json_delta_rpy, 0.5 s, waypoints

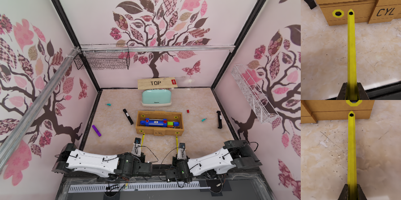R 88 -107 53, 68 -4 -73, -9 -100 -3, 12. L 89 142 124, 61 -15 -77, -21 -98 3, 12. Camera -128 71 888, 64 -1 -77, -2 -100 -1

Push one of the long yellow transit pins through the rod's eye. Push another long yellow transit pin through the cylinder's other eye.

{"right": {"position": {"x": 3.5, "y": -6.5, "z": 5.7}, "rotation": {"roll": -2.0, "pitch": -1.8, "yaw": 0.3}, "grip": 0.00}, "left": {"position": {"x": 15.0, "y": -3.9, "z": -31.5}, "rotation": {"roll": -1.8, "pitch": -4.9, "yaw": 4.7}, "grip": 0.01}}
